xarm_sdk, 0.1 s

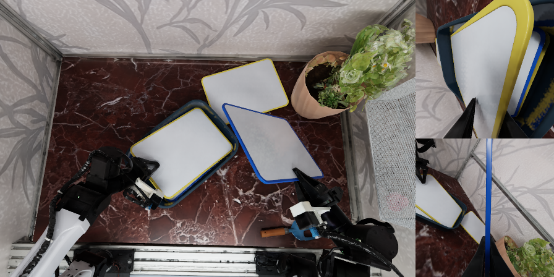R 281 -247 291, 81 57 -9, 47 -56 68, 5. L 300 135 109, 32 -52 -79, -58 55 -60, 30. Camera 252 -37 828, 20 0 -98, 2 -100 0
right.set_servo_cartesian([281.3, -247.0, 291.2, 97.8, -46.7, 119.3])
right.set_gripper_position(50)
left.set_servo_cartesian([300.5, 135.4, 109.4, -143.1, -7.0, -138.8])
left.set_gripper_position(280)

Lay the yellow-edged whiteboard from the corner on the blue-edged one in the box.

right.set_servo_cartesian([281.3, -246.9, 290.9, 97.9, -46.8, 119.3])
right.set_gripper_position(0)
left.set_servo_cartesian([264.4, 165.2, 106.7, -155.7, -9.0, -132.4])
left.set_gripper_position(272)
